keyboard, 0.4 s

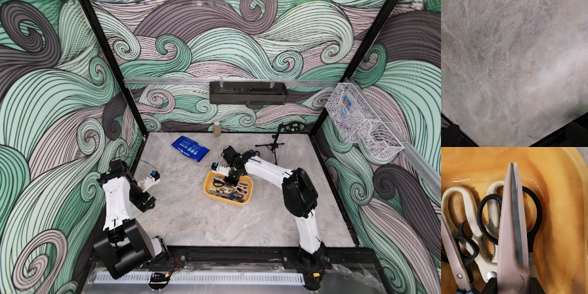R 49 831 463, -25 96 13, 38 -3 93, 26. L -323 755 328, 10 99 14, 79 1 -61, 88. Camera 893, 1 77 64, 100 -1 0

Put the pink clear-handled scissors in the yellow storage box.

R> f4 s1 z15
